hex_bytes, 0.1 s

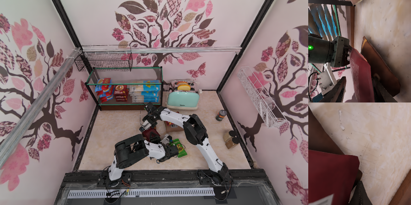R -75 853 479, -49 87 6, -68 -42 59, 0. L -21 827 379, -35 30 89, 9 95 -29, 46. Camera 883, -1 77 64, 100 1 0

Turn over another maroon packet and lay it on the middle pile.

7FE804801800800800FFF80080080080480B7FB7D4
